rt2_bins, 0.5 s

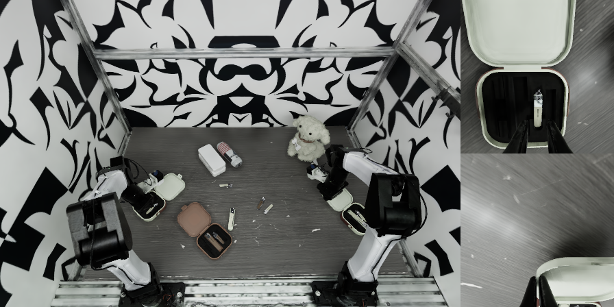R 328 -327 43, -7 -3 -100, 56 -83 -1, 2. L 300 370 54, 16 -18 -97, -64 -77 4, 18. Camera -122 67 885, 63 -1 -78, -1 -100 1

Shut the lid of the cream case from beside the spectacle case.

0 117 120 145 171 68 121 255 128 128 128 128 128 128 207
